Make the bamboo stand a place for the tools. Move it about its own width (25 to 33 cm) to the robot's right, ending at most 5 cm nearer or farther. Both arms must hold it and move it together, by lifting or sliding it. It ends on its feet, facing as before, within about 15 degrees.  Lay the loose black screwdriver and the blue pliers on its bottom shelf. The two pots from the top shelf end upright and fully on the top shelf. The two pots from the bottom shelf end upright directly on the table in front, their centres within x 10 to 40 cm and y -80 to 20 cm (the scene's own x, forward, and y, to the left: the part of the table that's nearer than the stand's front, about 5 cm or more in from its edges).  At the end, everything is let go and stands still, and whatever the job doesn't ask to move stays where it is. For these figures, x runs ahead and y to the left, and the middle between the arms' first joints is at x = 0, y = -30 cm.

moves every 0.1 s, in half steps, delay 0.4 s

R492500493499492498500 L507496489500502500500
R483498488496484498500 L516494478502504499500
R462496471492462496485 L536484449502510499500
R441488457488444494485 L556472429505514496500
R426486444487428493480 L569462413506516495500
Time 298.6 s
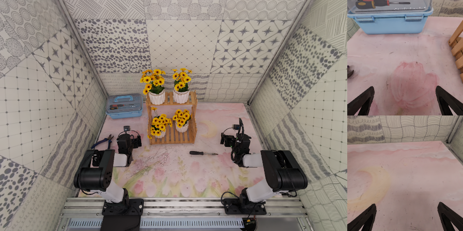C551 R592702378503545589600501496095 L432706374484551585599505515095

R414494435481418492487 L570466408504516495500
R408508430477412490483 L575476411501516494500
R405510430477410490489 L578488414496516495500
R405506437480410490488 L589498426498516497500
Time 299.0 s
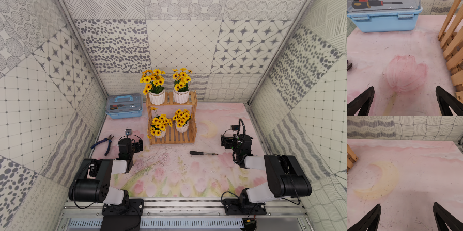C551 R587700374490548587599500512078 L438703365490549587600504509095

R408504437483408491493 L594502435497516500500
R408508440483408488494 L604500454500516500500
R408518437483408488500 L608490472507516499500
R406528434483406485500 L611474490515516496500
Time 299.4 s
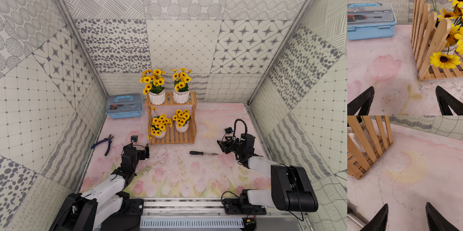C551 R574701365457558570584498554055 L457694351508541591600500492095

R411532435483408485500 L621450505524516492500
R416528438486410485500 L601438515526510485500
R422524442487414487500 L579430520526506482500
R440516445488432491500 L540442519521498484500
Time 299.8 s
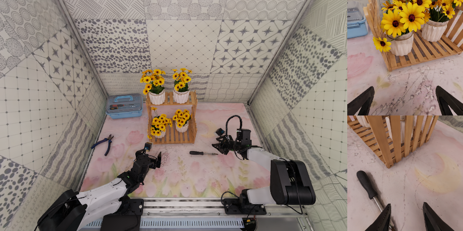C551 R562702360439566543555496583050 L477698342523545587596503473095

R458512452489448496500 L519456515514496489500
R478504459489468499500 L509468511509496493500
R487498467490480503500 L507474509508496494500
R490494475491488505500 L506476508508498497500
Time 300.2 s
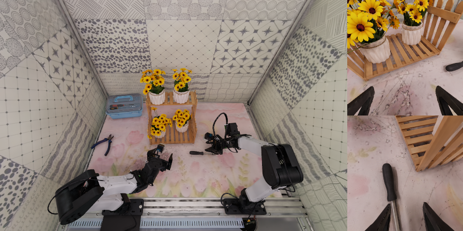C551 R550707355434573514517496599050 L490694343531537588594502466095

R490492480491490505500 L506478508508498497500
R489492483491492505500 L506482505
R489492483491494505500 L505488504
R491494485492496506500 L503496500
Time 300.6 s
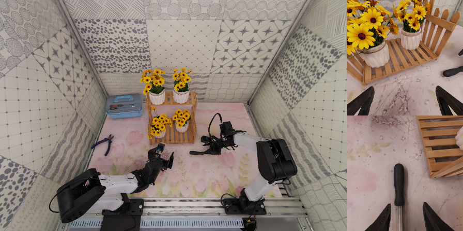C551 R549708353434575506506497600050 L490692344531535589594501467095

R492498486494496505500
R497498492
hold
hold
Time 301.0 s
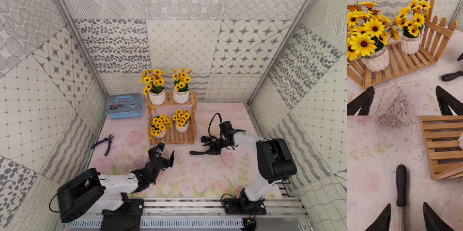C551 R548708352434575504504498600050 L491689344531531590595501467095

hold
hold
hold
R497504502 L503506508
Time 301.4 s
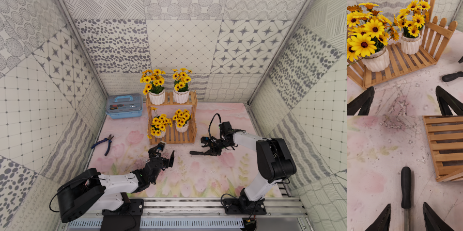C551 R547708350432574501502501600050 L491689344531531590595501467095

R492510503 L509508515497498500500
R482520504 L523514536496498501500
R475530504 L536512556494496499500
R477538503 L545514574495496496500
R483544501499502498500 L550518580494496495500
R493544501 L551520582494496495500
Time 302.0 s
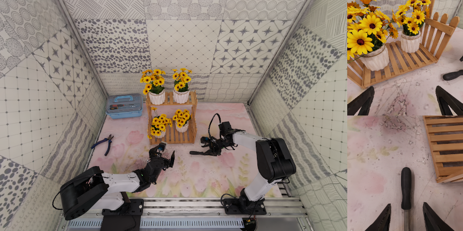C551 R547708350432573500501501600050 L492691345530533589594502467095

R500542500 L554522582492496496500
R503534498 L550522577492496496500
R503528498 L544526572490496497500
R503520498 L527528550489498499500
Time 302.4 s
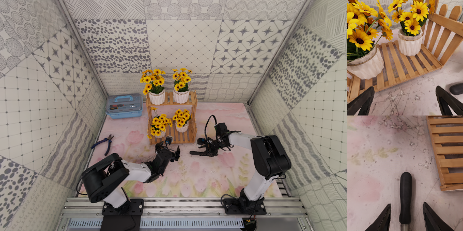C551 R542713351432573499499501600050 L501696358526537589596504471095

R505516496 L514530535489498499500
R505514494 L502524516490500500500
R504514492498504497500 L498520507492500499500
R505514491498504497500 L494516502492500499500
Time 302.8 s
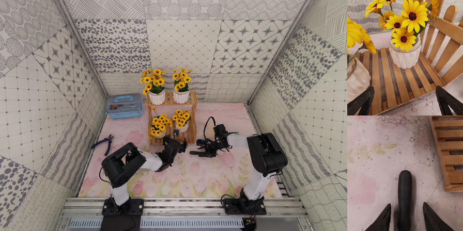C551 R542716351432573499499500600050 L509697369524538589596502473095

R505514491496504495500 L494516502493500501500
R505510494498504497460 L494514502493498501500
R504506499499502496460 L494512502494498499500
R504504502500502497471 L495510504
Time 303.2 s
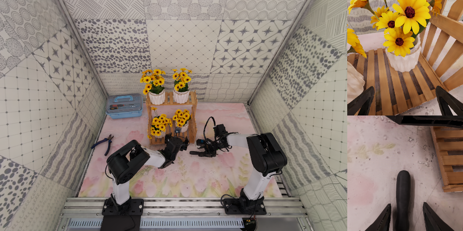C551 R542716351431573500500500600050 L511699372524539589596502473095

R504504502500502497482 L497510502
R504504502500502497482 L500508500
R504504499500500497482
R504504499
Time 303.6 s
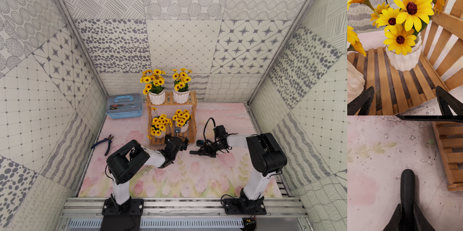C551 R542717350431573500501501600020 L510700372524541588596502473095

R504504499
R503504500
R503504500
R503504500
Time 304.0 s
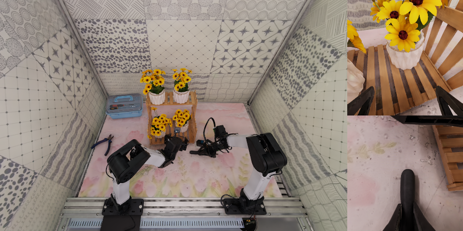C551 R542717350431573500501501600020 L510701373523542588596501474095

R503504500
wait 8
R504496499 L500498510
R506488501 L503500520
R510468500 L512502544
R514450499 L515506562
R515434493500510500490 L517510571
R511420491502518506490 L519514566497504502500
R503414488505534514490 L517516555496506505500
R497420480502548519490 L517518548495506506500
R493430478502558522490 L514518545495506506500
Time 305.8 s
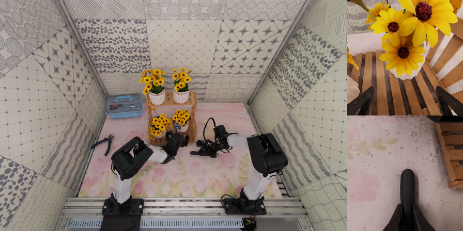C551 R544717349435576499500502600020 L512701380523540589597499476095

R487430487504562522490 L514518545495506506500
R481430495508564524490 L512520541495506506500
R482428499511566524490 L511520540495506506500
R484432499512568526490 L508520529495504506500
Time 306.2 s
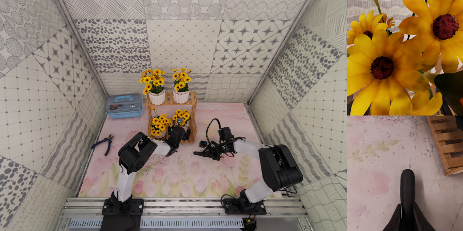C551 R548710343438577512520501598020 L515701392523539589597499476095

R487434500512568526490 L506518521495504506500
R488438501514568525490 L503516508495504506500
R491442502514568525490 L501514502495504506500
R494446499514570525490 L499514498496504505500
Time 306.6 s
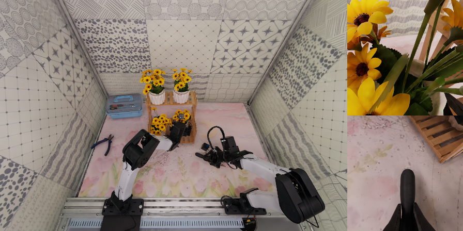C551 R548706337443576532547499588020 L517702400523539589597499475095

R498446501517572525490 L499514498496504505500
R501448502517572525490 L499512498496504505500
R506452501514572525490 L499512498496502505500
R509458505511562524490 L499510498497502502476
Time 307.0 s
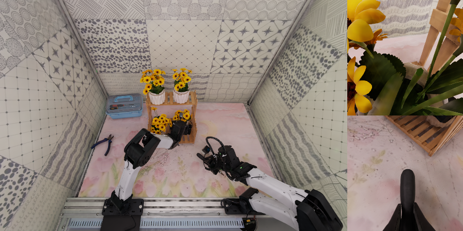C551 R547704332453573550569496572020 L518703401524540589597499475095

R509460508511552524490 L499508498497502502476
R504458515510538523490 L500504500498502501482
R495460514509524521490 L497504500498500501482
R488458514507514522490 L497504500498500501482
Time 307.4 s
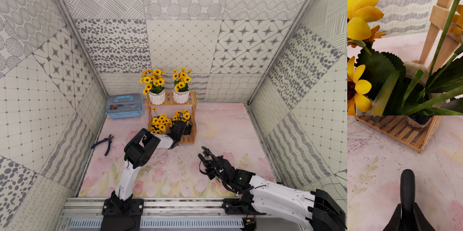C551 R547702328465569563584493554020 L518703401524541588597500474092

R481458515507508522490 L499504498
R476458511507504522490 L499504498
R476460511506504521490 L499504498
R476460511506502521490 L499504498
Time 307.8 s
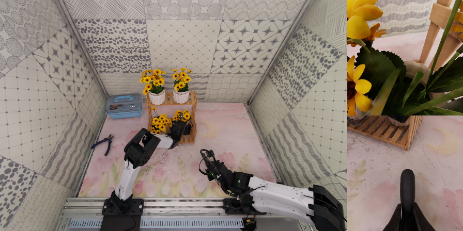C551 R551702328477567570592492539020 L518704401524541588596500473089

R477464510506500518490 L499504498
R484476505504500512490 L499504498
R490490503501498507490 L499504498
R494498499 L499504498
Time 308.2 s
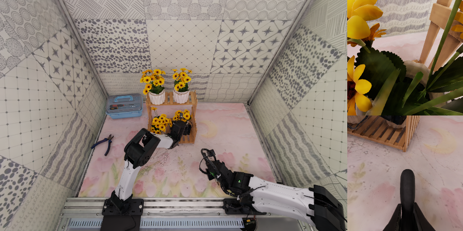C551 R550700329476566571593495536020 L518704401524541588596500473089

L499504498
hold
L499504498
L499504498
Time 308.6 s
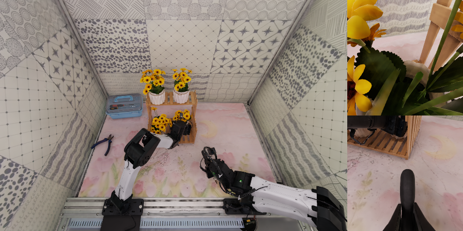C551 R548697330473563573594499535020 L518704401524541588596500473090

hold
hold
L499504498
L499504498
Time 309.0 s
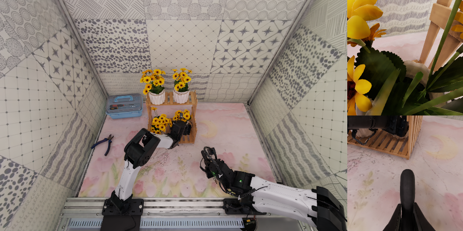C551 R548697330472563573593500536020 L518704401524541588596500473090

L499498498
L497494500
L496478498
L494464499
L489454493
L486442485
L480440465
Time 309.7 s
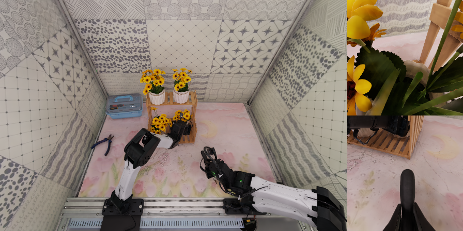C551 R547697330471563572593500537020 L518704401524542588596500473089

L477436447506498495490
L478436423511498494490
L484436411514498492490
L496436391517498489490
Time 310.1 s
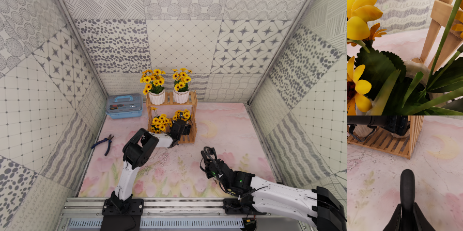C551 R547697330471563572593500537020 L516703400523546586596502473090

L505438382517498486490
L507438378518496484490
L503440381519494482490
R491502507499504498490 L491438391518492481490
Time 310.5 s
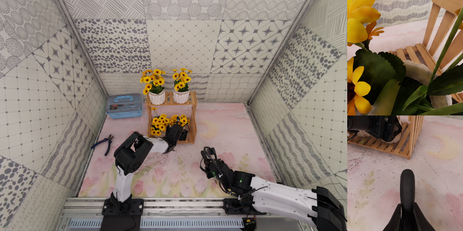C551 R547697330471563572593500537020 L510703384522550584596505472090

R481504515499506498490 L480438399518490481490
R454504536494516499490 L460432420518490478490
R432498556494524502490 L450422435520490477490
R411496572494532505490 L431412457520494474490
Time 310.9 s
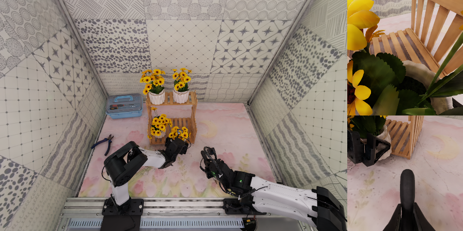C551 R547697330471563572593500537020 L510704362524551583594507468089

R405494577495536506490 L421410470520496474490
R412498579495536506490 L410414479519502475490
R423504580492536503490 L405422483517506479490
R443514583492532499490 L404430484515510483490
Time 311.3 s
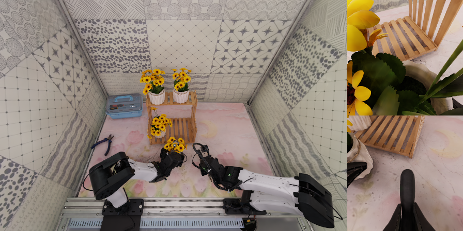C551 R540700335479569569595497532020 L503703348525552582594509466089

R455520586491530495490 L408436480515516486490
R474526594491526492490 L409450487511512489490
R481528596491520489490 L408466493509506493490
R490528601493514491490 L408484508508496497490
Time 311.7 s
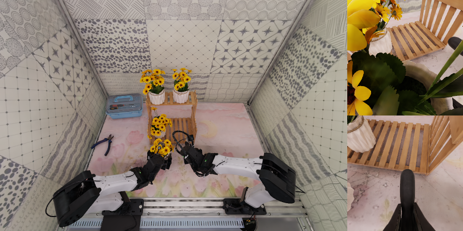C551 R520698349485571569598503518020 L482695342527548584595503468089

R493530605493510491490 L405496521509488498490
R494532609491504492490 L402496543513476497490
R492534610491500492490 L400492560520468497490
R491536606490496490490 L409480578529466498490
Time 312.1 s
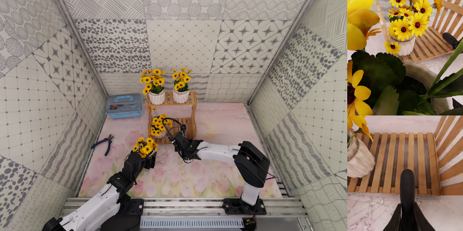C551 R513699367493572569600503507020 L461692342522547586597501475089

R490538601490496490490 L414460595540468499490
R491544580490494490490 L430440608550474502490
R497550561490494490490 L437432615554480504490
R503558530490494490490 L451440604548484506490
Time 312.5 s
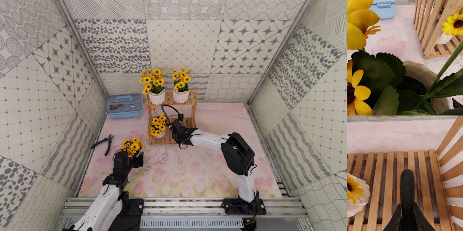C551 R510700387496571570600503503020 L442705344502559580600500497089

R503560513488496491490 L458450589541488506490
R504558502489498493490 L469462565535492506490
R501554502494498495490 L477474546528492503490
R504546502495500496490 L487484528522494503490
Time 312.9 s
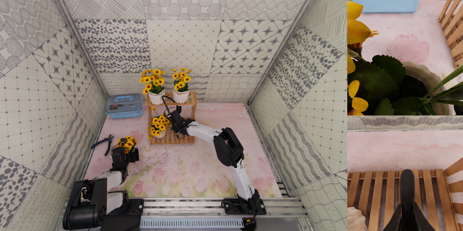C551 R508703400496572570600502504020 L432709356493555583600499509089

R504542502 L492494516517496502490
R506540501495500496490 L496496508513496500490
R507538499495500496490 L498500501509498498490
R507538499494500495490
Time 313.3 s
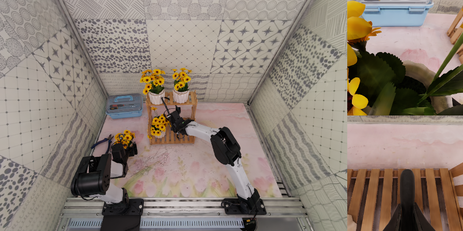C551 R508707401496573568600501505020 L428709364489546588599501512089

R507538499494500495490 L501502494
R509538498494500495490 L499502493
R506530498495500496490 L499502493
R504516499 L500502490
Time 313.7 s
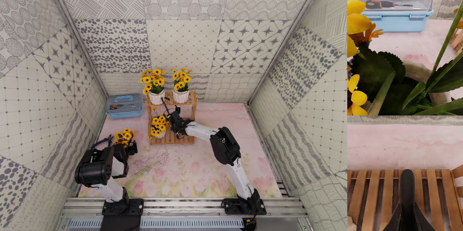C551 R508707401496573569600501505020 L428709366488542590599502512089

L500502490
L500502490
L499502493
L501502494
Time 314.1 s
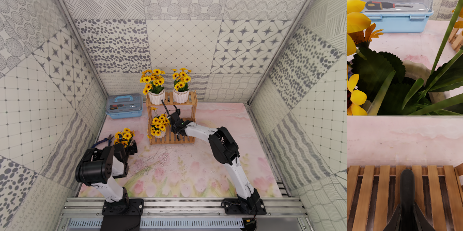C551 R509712401497574567600499505020 L428709366488541590599502512089

L500504497
L500504497
hold
hold
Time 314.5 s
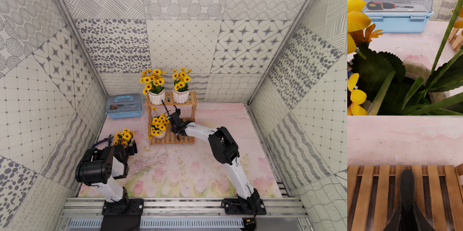C551 R509712401497575567600499505020 L428709365488541590599501513089

hold
hold
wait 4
R500498500500500500522 L502502499497500500514
R500498500500500500522 L502502499497500500507
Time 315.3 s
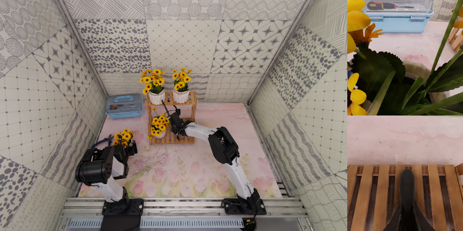C551 R509712401497575567600499505020 L428709365488541591599500513089

R500496500500500500518 L502502499497500500506
R502494499 L499480511508500504500
R502492499 L497464515514500505500
R502492499 L499460511512500503500
R501484494 L499458496505500504500
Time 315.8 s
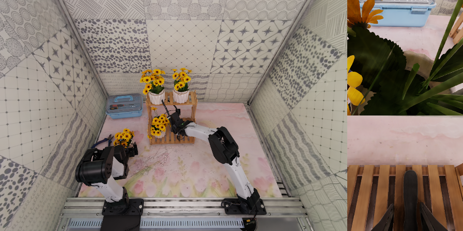C551 R509712401497574567600499505040 L428713362488548587599499514094

R501478492 L503460478498500501500
R502460480500500500509 L505470461488500501500
R502440470500500500509 L505488448479500499500
R497430454504492502517 L505502441473500498500
